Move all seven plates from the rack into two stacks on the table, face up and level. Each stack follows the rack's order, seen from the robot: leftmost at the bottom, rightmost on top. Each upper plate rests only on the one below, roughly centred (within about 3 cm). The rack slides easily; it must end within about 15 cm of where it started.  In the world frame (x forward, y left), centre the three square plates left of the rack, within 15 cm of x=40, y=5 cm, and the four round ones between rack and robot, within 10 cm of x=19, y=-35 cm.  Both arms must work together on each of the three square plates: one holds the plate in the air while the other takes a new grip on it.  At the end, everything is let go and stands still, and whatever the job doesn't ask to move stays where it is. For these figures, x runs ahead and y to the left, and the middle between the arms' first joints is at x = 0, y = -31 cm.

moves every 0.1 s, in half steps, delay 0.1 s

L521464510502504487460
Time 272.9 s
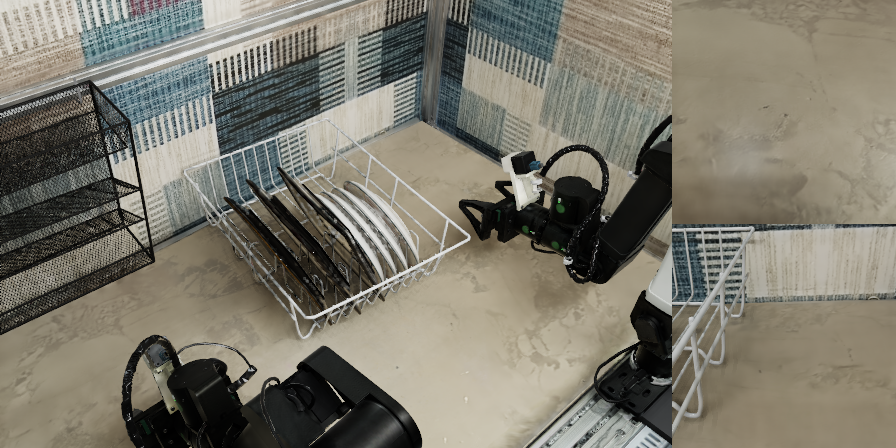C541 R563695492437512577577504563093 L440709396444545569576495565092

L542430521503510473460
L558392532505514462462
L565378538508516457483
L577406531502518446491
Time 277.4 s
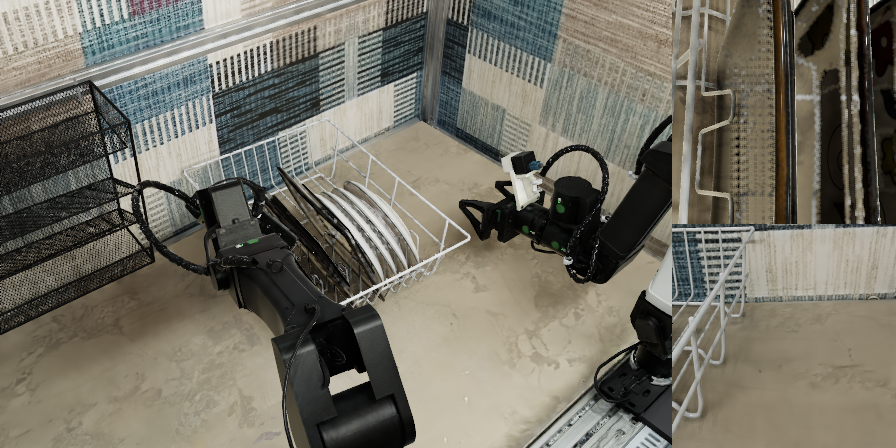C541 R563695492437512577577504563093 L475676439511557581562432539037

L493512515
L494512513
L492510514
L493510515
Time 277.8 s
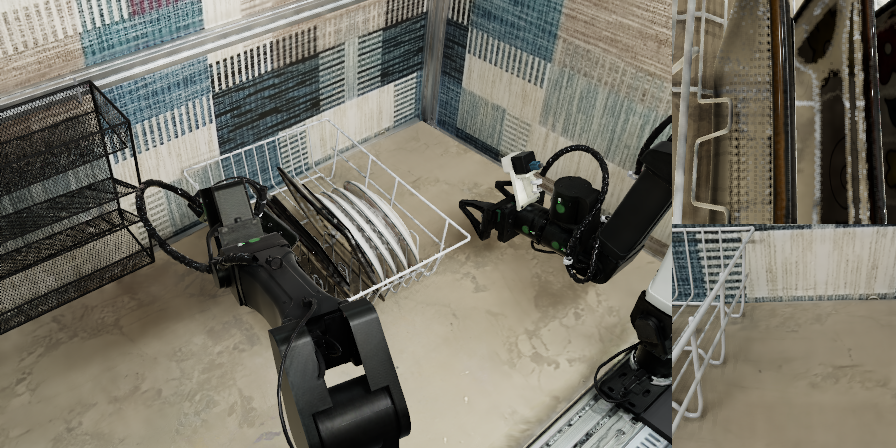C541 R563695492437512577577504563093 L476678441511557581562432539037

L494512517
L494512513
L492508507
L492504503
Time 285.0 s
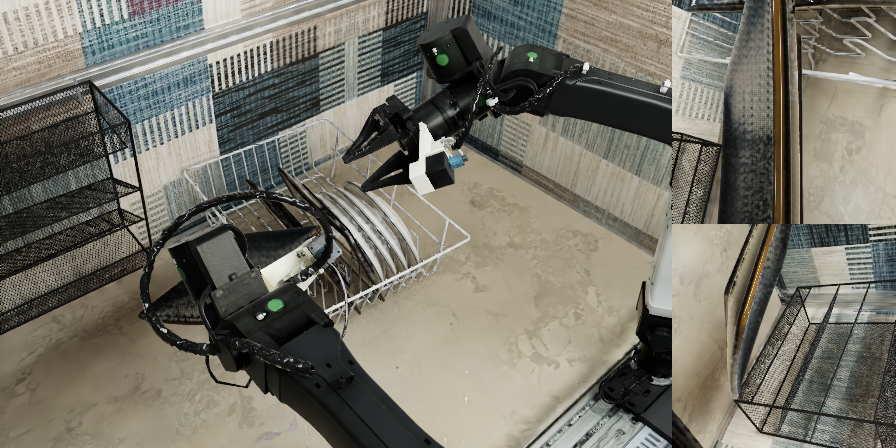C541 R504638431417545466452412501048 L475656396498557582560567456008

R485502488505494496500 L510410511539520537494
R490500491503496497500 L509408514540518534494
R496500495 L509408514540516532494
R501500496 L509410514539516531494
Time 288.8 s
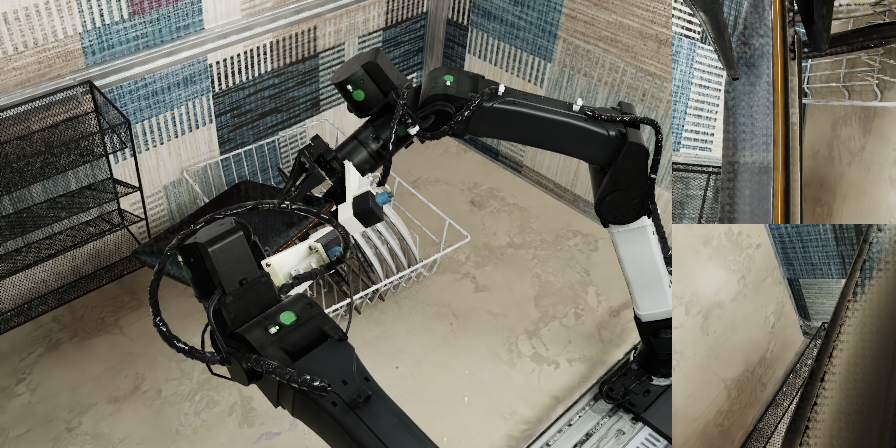C541 R484649422425553461445417494048 L476644397498541591545582464008

R493496505
R493498505
R494498502
R494500502
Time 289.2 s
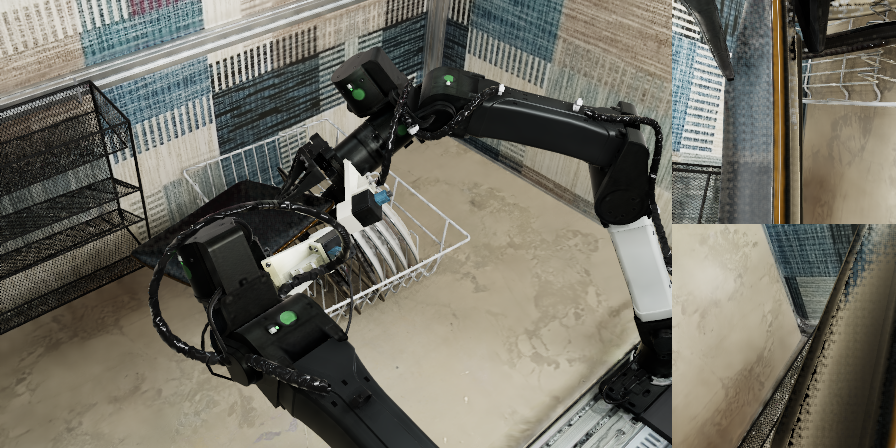C541 R483648422424552461445416495048 L476644397498541591545582464008

hold
hold
hold
hold
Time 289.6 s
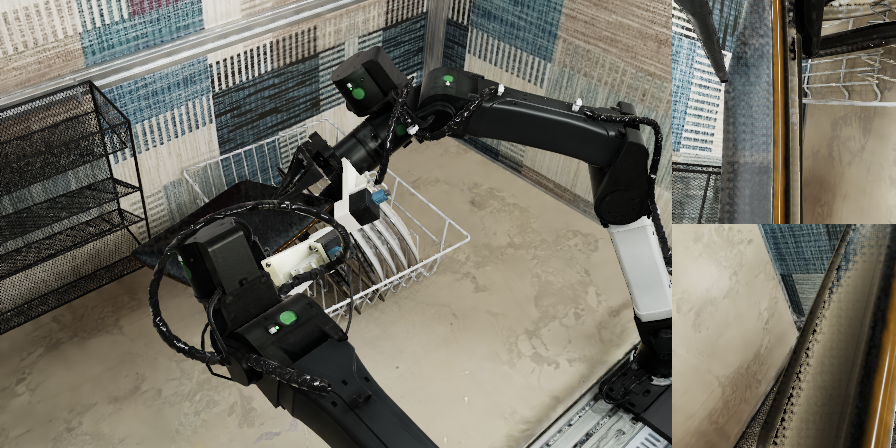C541 R483648423423551462446416496048 L476644397498541591545582464008

hold
R502502499501500497460
R502502499501500497460
R502500499501500497471
R504500499499500498489
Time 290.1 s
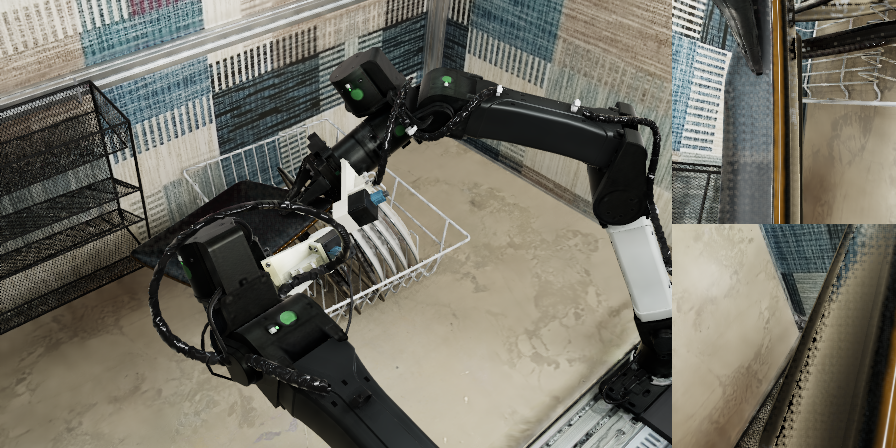C541 R483649423423552462446416496011 L476644397497541591545582464008

R504500499499500498490
R504500499499500498490
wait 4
L500500500500500500529
L500500500500500500529
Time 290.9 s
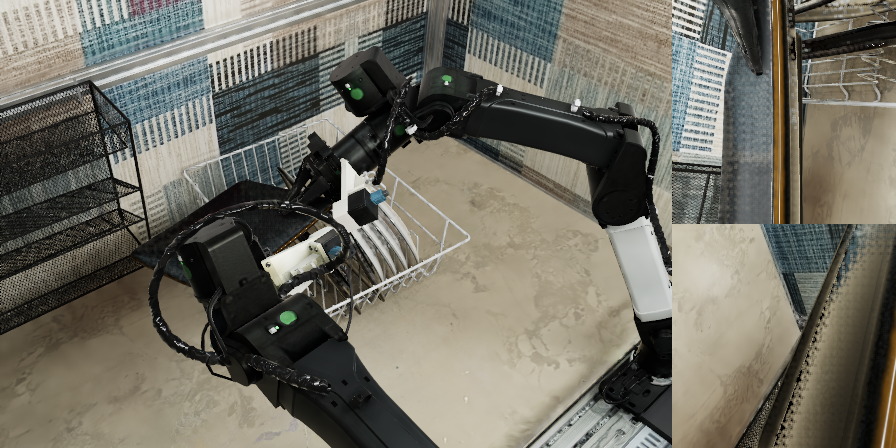C541 R483649423424553462444417497011 L476644397497540591544583465014

L500504500499498498522
R496486499505498509491 L500520500495498491500
R496488499508494510492 L496516501495498493500
R496488499508494510492 L496516501496496495500
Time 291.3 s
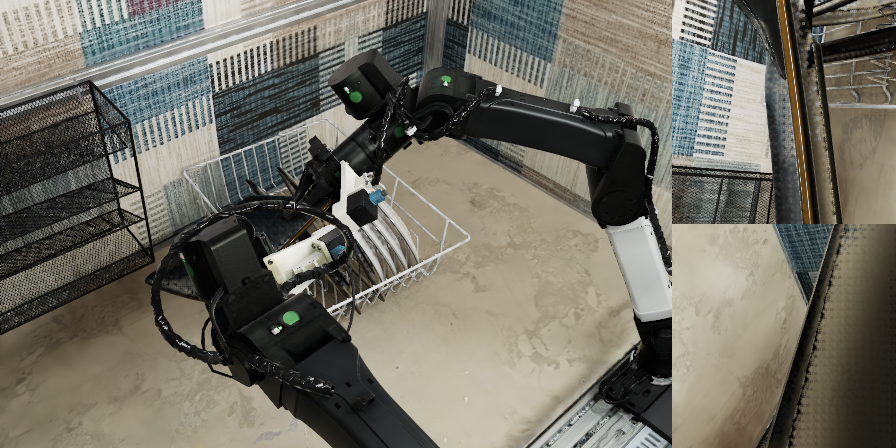C541 R484650423425554462441419500008 L477642397498539592542584466037

R496488499505496509492 L496516501496498495500
R497490499505496507492 L499504473496498495500
R497490499502496506492 L497492446496496495500
R499492498 L500490442496498495500
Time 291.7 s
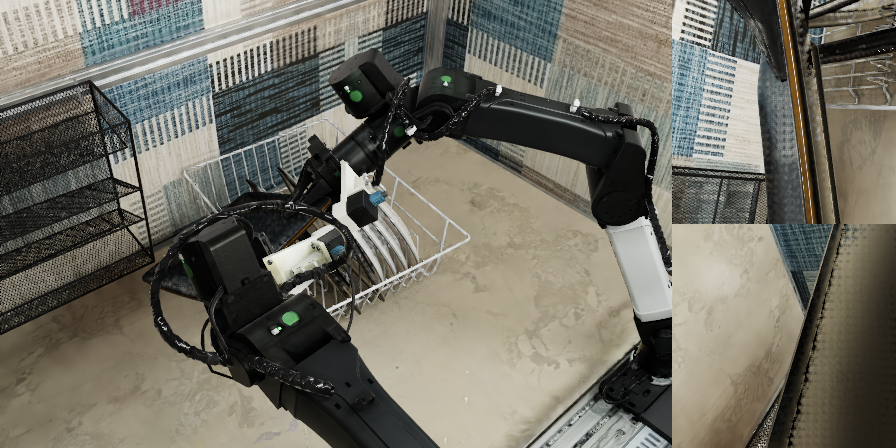C541 R483650423424554463444418496008 L476642395498538592544583466037

R500494500 L504480454493492486500
R500494500 L507476474490488472500
R488510479501502504492 L507480495487482458500
R472516457502506510493 L507516508477478438500
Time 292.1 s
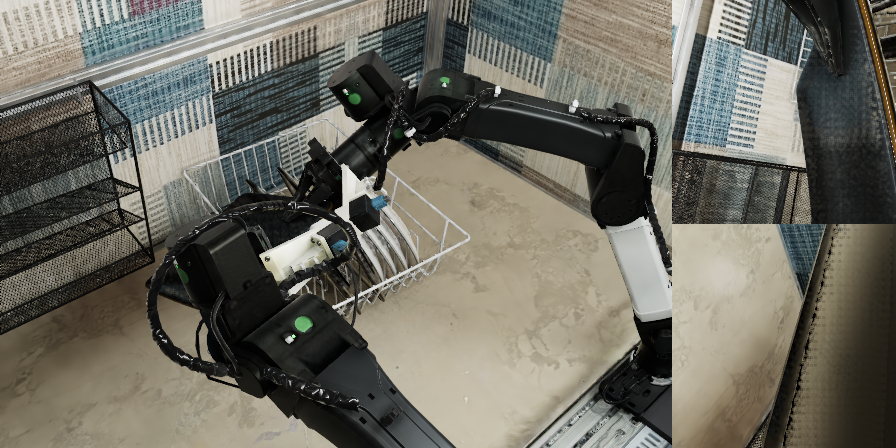C541 R484654422427557463441420494008 L476627390494530595543587476037

R468498459502506516493 L503558508470480436500
R460476449503508526493 L503566509467478433500
R449452448503510537493 L500564511465474432500
R449438470502514540493 L502558506468478441500
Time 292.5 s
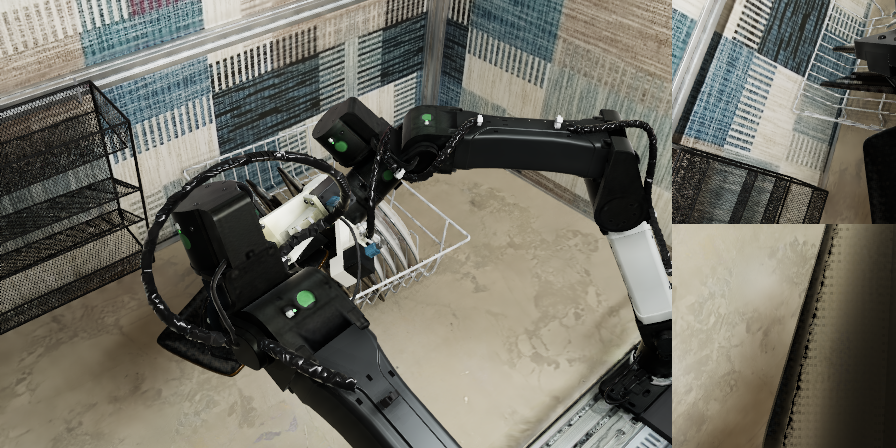C541 R482667413431563465436424488008 L477625394495533594561576477037

R447442466502514540493 L503552508468478441500
R443444461502516542493 L501556508466474436500
R447438472500516540493 L501560508467478444500
R445450467499514539493 L503562508465478440500
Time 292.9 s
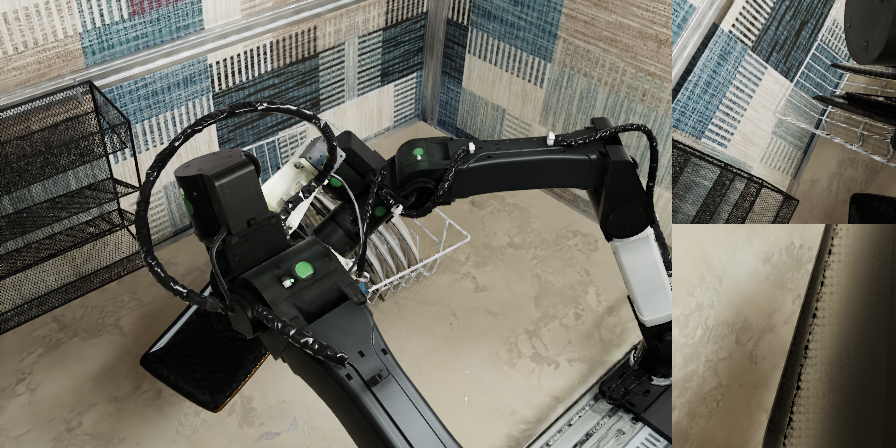C541 R478673406428562469439422484008 L478620398495534594575563481037

R440458464500514540493 L501562508465476438500
R443456478499516539493 L500562506466480447500
R441474477499516539493 L501566508464478443500
R440484475501518538493 L501570508463476439500
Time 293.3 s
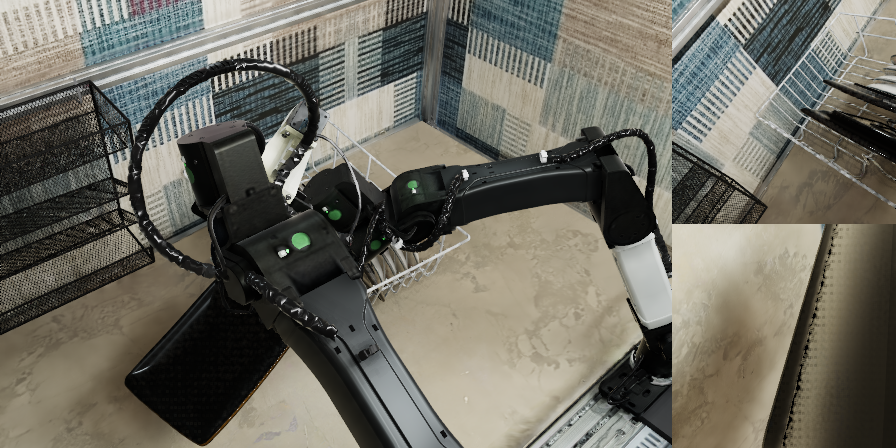C541 R476677400426561472443420480008 L478618401496536593585550485037

R443466485497518539493 L502568506466480447500
R441470485498518541493 L503572508465478445500
R441472485499516543493 L503576509464476441500
R442454493497516544493 L503574508465480451500
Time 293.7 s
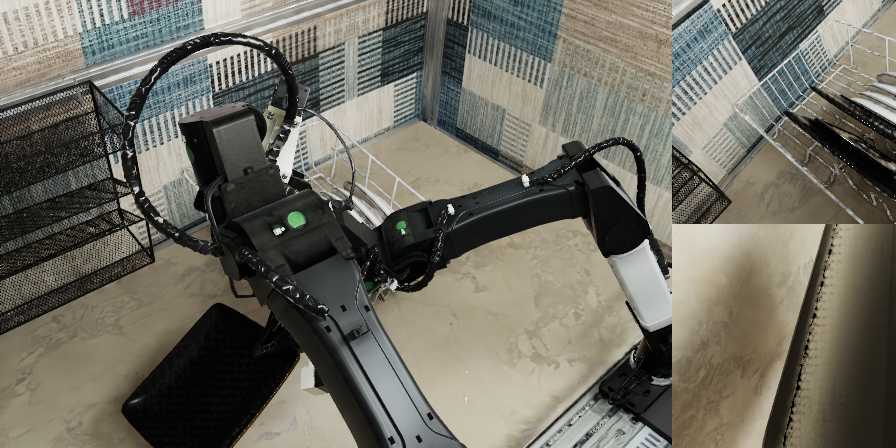C541 R473689395424561477444421477008 L479616405497539592595530490037

R442464493499516545493 L502580510464478447500
R442474493500516547493 L500584511464476443500
R445458496499516545493 L501580508465480451500
R445466496499516545493 L500588511464478449500
